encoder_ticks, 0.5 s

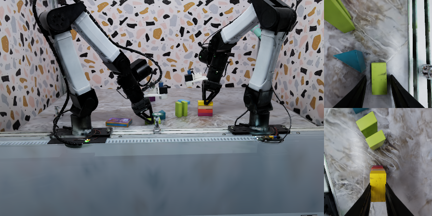R joints 28 80 47 -49 -13 -57, 198 -159 63, 2 26 -97, 100 -7 0, 29. L joints -53 73 26 -16 15 28, 114 71 19, 3 -49 -87, -100 -7 1, 50. Camera -866 68 347, 96 -4 -28, -4 -100 0
2367,2953,2580,1486,1897,1401,29,1440,2882,2339,1864,2221,2369,50

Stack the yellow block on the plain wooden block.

2367,2954,2579,1488,1897,1401,0,1432,2889,2340,1876,2212,2363,51
